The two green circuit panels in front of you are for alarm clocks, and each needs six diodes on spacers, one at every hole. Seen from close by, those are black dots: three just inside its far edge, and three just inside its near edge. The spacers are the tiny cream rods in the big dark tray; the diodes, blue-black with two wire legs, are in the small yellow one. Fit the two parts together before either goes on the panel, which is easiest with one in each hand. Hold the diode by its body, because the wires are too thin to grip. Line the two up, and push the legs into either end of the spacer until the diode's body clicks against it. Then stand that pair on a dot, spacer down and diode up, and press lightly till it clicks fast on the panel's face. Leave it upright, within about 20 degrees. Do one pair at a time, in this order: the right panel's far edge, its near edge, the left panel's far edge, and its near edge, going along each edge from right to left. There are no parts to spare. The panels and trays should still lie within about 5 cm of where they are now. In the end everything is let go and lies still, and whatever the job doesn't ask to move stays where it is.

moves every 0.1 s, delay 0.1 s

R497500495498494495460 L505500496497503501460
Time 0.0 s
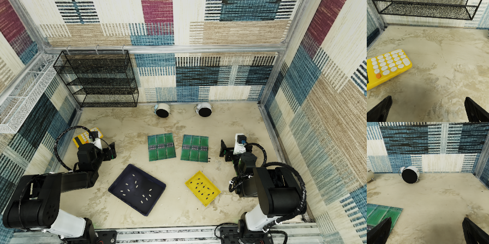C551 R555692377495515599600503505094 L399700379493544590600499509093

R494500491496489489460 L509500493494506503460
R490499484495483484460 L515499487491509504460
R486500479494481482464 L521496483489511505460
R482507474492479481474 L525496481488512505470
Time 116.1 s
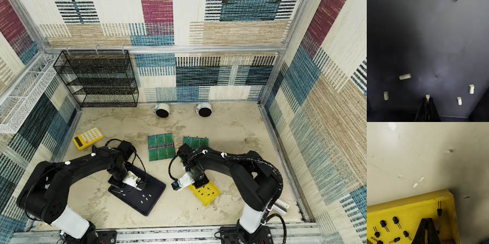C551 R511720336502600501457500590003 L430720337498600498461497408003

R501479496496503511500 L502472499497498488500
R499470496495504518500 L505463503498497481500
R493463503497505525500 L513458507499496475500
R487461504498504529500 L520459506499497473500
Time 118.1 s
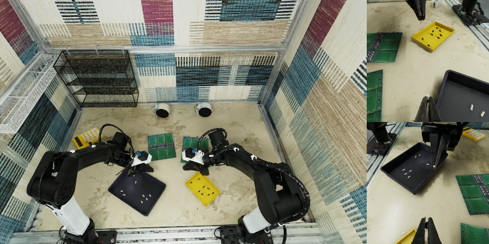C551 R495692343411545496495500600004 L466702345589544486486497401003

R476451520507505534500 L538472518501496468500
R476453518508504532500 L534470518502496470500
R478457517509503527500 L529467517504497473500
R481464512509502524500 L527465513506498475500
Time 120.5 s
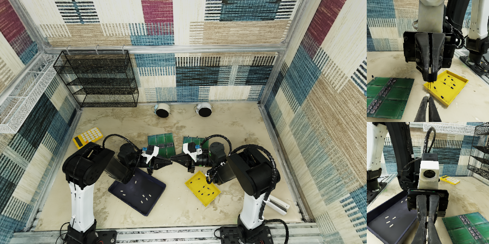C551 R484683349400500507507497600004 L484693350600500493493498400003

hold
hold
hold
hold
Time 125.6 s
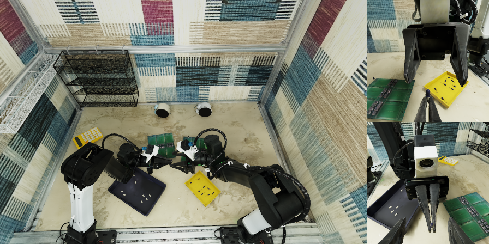C551 R484684348406532515517505598055 L484692350600501493493497400003

R497494504501511474500
R496493505502511475500
R496493507503511476500
R499494511503509483495
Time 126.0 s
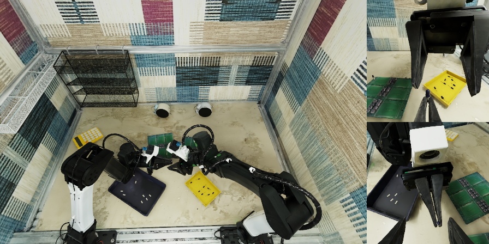C551 R482687345421559518526505596055 L484693350600501493493497400003

R501495514504507491495
R500496516504505497492
R497494517505503500492
R494490518505502502492
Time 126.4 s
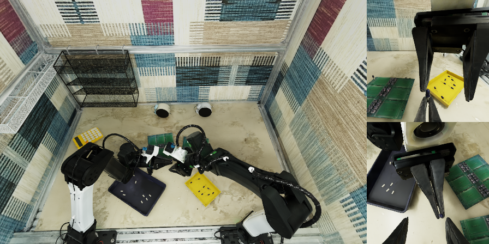C551 R485691345430569519531504595046 L484693350600501493493498400003

R493487519506502504492
R491485520507501505494
R490480519508501506500
R489478519509500507500
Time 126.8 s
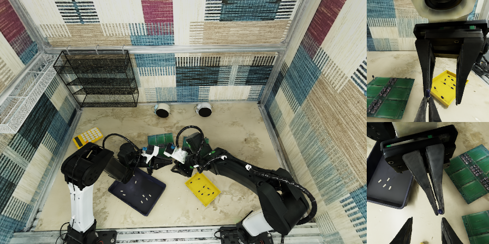C551 R486695345433572518532506594037 L484693350600501493493498400003

R489476518509500507500
R489476518509500507500
R488476518509500507500
R488476518509500508500
R489478517509500507500
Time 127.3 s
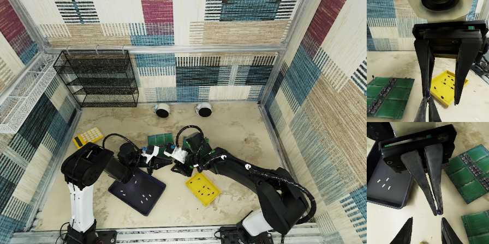C551 R485693346432571519532505595037 L484693350600501493493498400003

R491483513507500506500
R493489508505500504500
R495493504503500503500
R497497501
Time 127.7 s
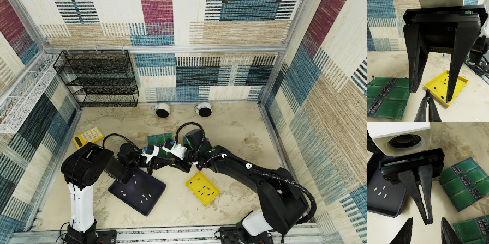C551 R483689349430567524532501595037 L484693350600501493493498400003

R499499500
hold
R500502498
R500502498
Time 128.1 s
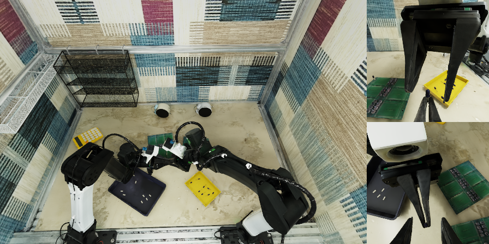C551 R483688350429566525533500595037 L484693350600501493493498400003

R500502498
R500502498
R500502498
R500502498
R501502498
R501502499
R501502499
R501502498
R501502498
R501502498
R501502499499500500495
R500501499499500500495
R500501499499500500492
R500501499500500500492
R500501499500500499492
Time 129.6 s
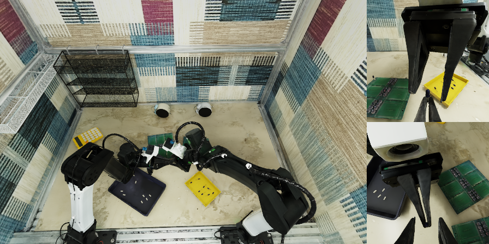C551 R483689350429566524533500595028 L484693350600501493493498400003

R500501500500500499492
R500499501500500500492
R501499501500500500492
R500500500500500500492
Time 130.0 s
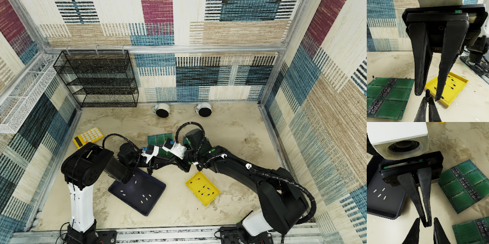C551 R483689350429566524533501595015 L484693350600501493493498400003

R500499500500499500494
R500499500500500500495
R500499500500500500495
R500499500500500500495
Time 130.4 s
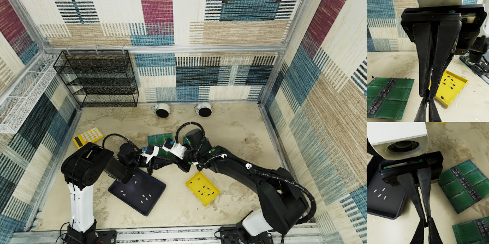C551 R483689350429566524533501595004 L484693349600501492492498400003

hold
hold
hold
R500499500500500500506 L500501501500499500528
L500501501500499500528
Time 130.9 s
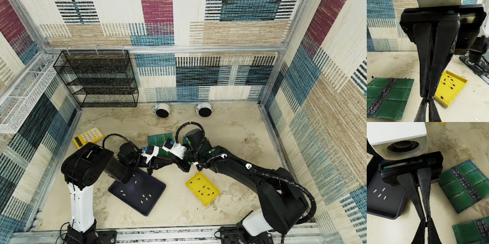C551 R483689349429566524533501595004 L484693349600501492492498400013

R502497500500502500500 L498502501500500500517
R504494501501504500500 L496503501
R510493503502512501500 L489502501
R516492505503519501500 L482501500
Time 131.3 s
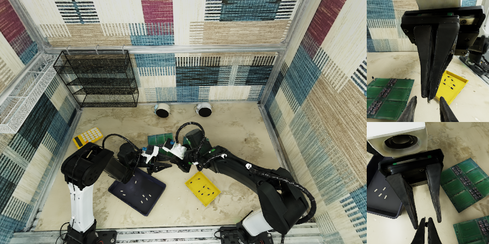C551 R484689349430567525535502594004 L484692349600500492492499400030

R529498510504522502500 L481502498502502505500
R535504516504522502500 L484503492504504510500
R540510521505521502500 L490501486506507513500
R543512525505522502500 L490504483506508515500
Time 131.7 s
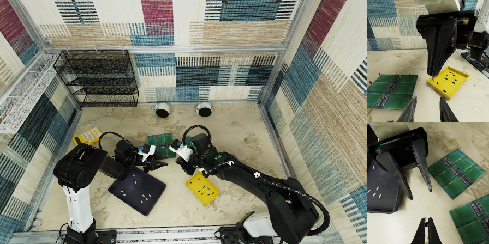C551 R493692350436567537552502586004 L480690350599507492492505400030

R542511525506521502500 L487511483504508517500
R540509525507520503500 L484516480502507518500
R539509525508519503500 L482516476502507519500
R538509524508519503500 L482514475503507519500
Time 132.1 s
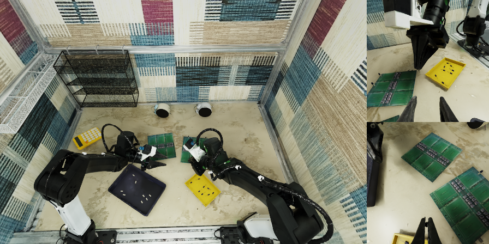C551 R505698354443568547565502576004 L478690349597520488486512402030

R534508522509517502500 L483512476503506518500
R525502519509514502500 L485510479501505514500
R520502517508512502500 L485508480501505514495
R517504516507511502500 L485505482503505513495
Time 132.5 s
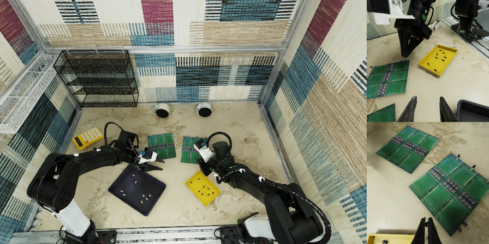C551 R515703359450565557576501565004 L474694344592537484477515404028

R517508514506511501500 L486501484504505512492
R516509512505510500500 L488499484503504511493
R513505511505508500500 L490499486501503509495
R510503510504507500500 L490500486501503509500
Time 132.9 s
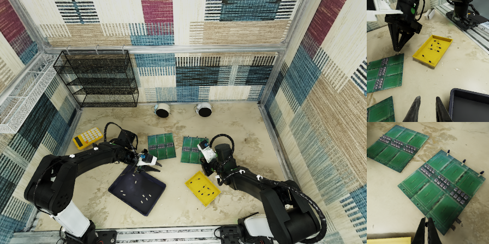C551 R519707360454565561580501560004 L472694342587547484472519406019

R507504507503505500500 L490500486502504509500
R506507504501504499500 L490499486503504510500
R506508503501504499500 L490498486503504510500
R507508503500504499500 L491499485503504510500
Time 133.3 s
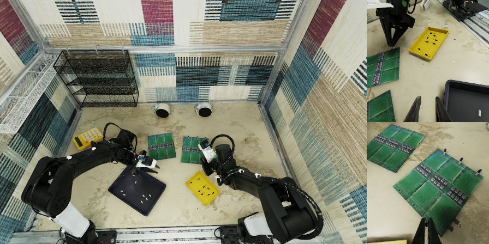C551 R519708361455565562581501559004 L469695341582554484469520407019

R506506503501504499500 L493498487501504507500
R506503503502504499500 L495498489499503504500
R506501504502503499500 L496497491498502502500
R506500504502503499500 L497497491497501501500
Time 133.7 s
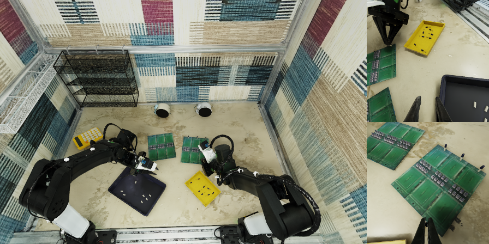C551 R519710361456566561581501558004 L468696340578560484465522409019

R506500504503503499500 L497496491497501501500
R505500503502503499500 L498496492497501501500
R505501503502503499500 L498496493
R504500502 L499496495
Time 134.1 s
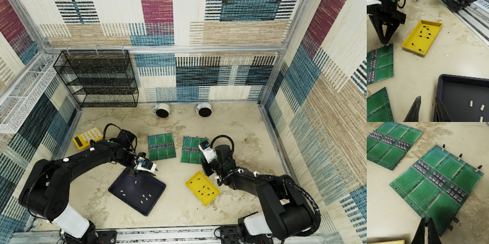C551 R520710361457565562582500557004 L468696338578561483464520409019

R502500502 L500497497
L500498499
L501499500
hold
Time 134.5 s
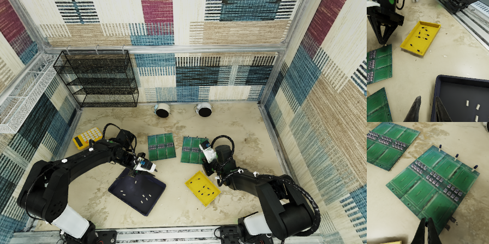C551 R521710362458565564583499556004 L467695338577561482464519409019

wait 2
R498502500
R497503500
R497502500
R497500500
R498499500
